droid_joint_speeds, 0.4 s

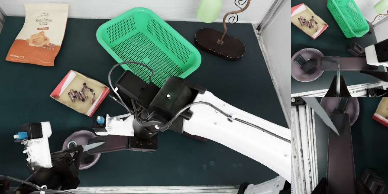R joints 58 94 85 -65 -9 -31, 166 9 170, 0 30 -95, 100 -1 0, 47. L joints -93 43 46 -62 -48 -92, 120 136 216, 73 -36 -58, 0 -85 53, 4. Camera -7 6 728, 47 -5 -88, -1 -100 5

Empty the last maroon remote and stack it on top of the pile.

[0.00, 0.00, -0.01, 0.01, 0.00, -0.01, 0.99, 0.00, 0.02, -0.09, 0.11, 0.00, 0.00, 1.00]
